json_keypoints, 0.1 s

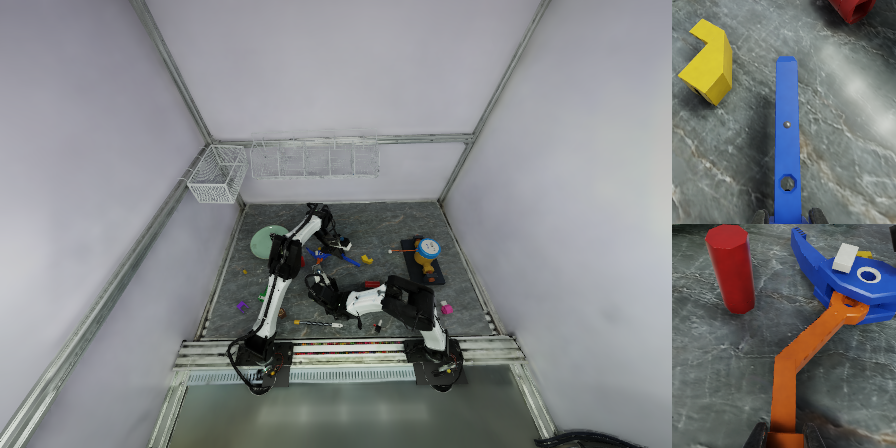R 267 115 41, 80 35 -50, 41 -91 3, 18. L 380 15 41, -37 -61 -70, -85 53 -2, 18. Camera -108 38 889, 62 0 -78, -2 -100 -1
{"right": {"points": [171.1, 73.2, 100.4, 258.9, 131.9, 40.3, 274.5, 97.5, 41.4]}, "left": {"points": [424.2, 87.7, 125.5, 364.0, 24.6, 40.9, 396.0, 4.6, 41.5]}}

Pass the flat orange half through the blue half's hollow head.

{"right": {"points": [182.3, 60.9, 109.9, 270.9, 116.9, 50.6, 280.1, 99.1, 51.0]}, "left": {"points": [422.9, 88.5, 127.7, 368.7, 20.9, 44.1, 385.7, 10.4, 44.0]}}
